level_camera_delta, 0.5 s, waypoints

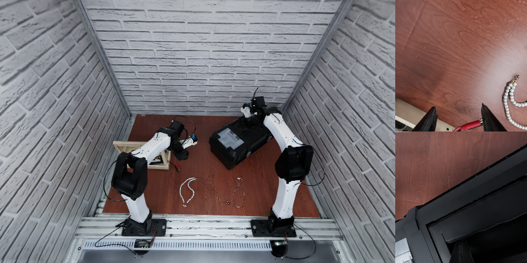R 261 708 607, -31 87 39, 95 27 16, 0. L -69 787 466, 30 95 14, 50 -3 -87, 51. Camera 891, 1 78 63, 100 -1 0

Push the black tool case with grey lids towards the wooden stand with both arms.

R473510470486492497500 L556496456522470479499
